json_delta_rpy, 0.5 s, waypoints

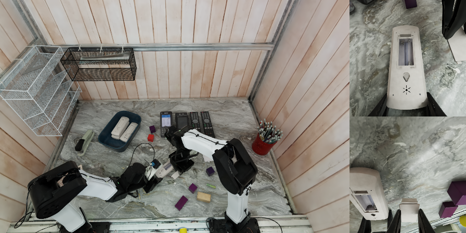R 231 -87 53, -19 12 -97, -74 -67 6, 24. L 228 17 13, 48 -61 -63, -79 -61 0, 49. Camera -138 -68 891, 64 -1 -77, -2 -100 -1

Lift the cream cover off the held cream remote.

{"right": {"position": {"x": 3.6, "y": 1.0, "z": -19.5}, "rotation": {"roll": 2.0, "pitch": -2.9, "yaw": -2.2}, "grip": 0.21}, "left": {"position": {"x": 0.1, "y": 0.0, "z": 0.0}, "grip": 0.45}}
